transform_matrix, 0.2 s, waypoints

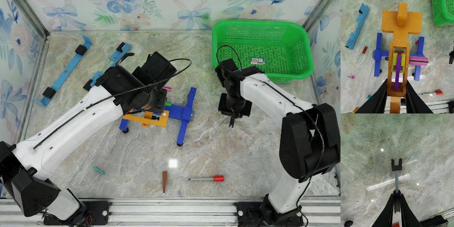R 332 -219 58, 3 -17 -98, -27 -95 16, 14. L 311 64 213, 39 -7 -92, -19 -98 0, 33. Camera -2 0 844, 39 1 -92, 0 -100 -1
right matrix: 0.963 -0.269 0.026 0.332 -0.261 -0.950 -0.173 -0.219 0.071 0.160 -0.985 0.058; gripper: 0.014
left matrix: 0.899 -0.190 0.394 0.311 -0.175 -0.982 -0.073 0.064 0.400 -0.003 -0.916 0.213; gripper: 0.033

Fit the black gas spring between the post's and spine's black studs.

right matrix: 0.888 -0.414 0.200 0.317 -0.440 -0.891 0.113 -0.172 0.131 -0.188 -0.973 0.086; gripper: 0.000
left matrix: 0.901 -0.180 0.396 0.312 -0.168 -0.984 -0.067 0.066 0.401 -0.006 -0.916 0.213; gripper: 0.000
